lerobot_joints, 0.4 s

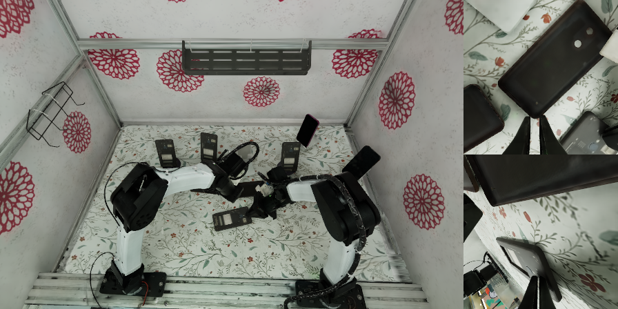R joints 25 107 50 -18 -44 39, 254 -58 20, -10 71 -70, -16 -70 -69, 1. L joints -43 115 77 -32 -3 -7, 327 9 36, 27 -20 -94, -58 -81 0, 10. Camera -148 -35 867, 63 5 -78, 6 -100 -2
{"right_j1.pos": 24.7, "right_j2.pos": 106.6, "right_j3.pos": 49.6, "right_j4.pos": -18.4, "right_j5.pos": -44.3, "right_j6.pos": 38.8, "right_grip.pos": 1, "left_j1.pos": -42.8, "left_j2.pos": 115.3, "left_j3.pos": 76.6, "left_j4.pos": -32.2, "left_j5.pos": -2.7, "left_j6.pos": -7.2, "left_grip.pos": 11}

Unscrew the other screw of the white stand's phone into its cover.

{"right_j1.pos": 24.7, "right_j2.pos": 106.4, "right_j3.pos": 49.2, "right_j4.pos": -18.7, "right_j5.pos": -42.8, "right_j6.pos": 38.9, "right_grip.pos": 2, "left_j1.pos": -44.6, "left_j2.pos": 107.6, "left_j3.pos": 73.2, "left_j4.pos": -47.7, "left_j5.pos": -0.2, "left_j6.pos": 15.8, "left_grip.pos": 11}
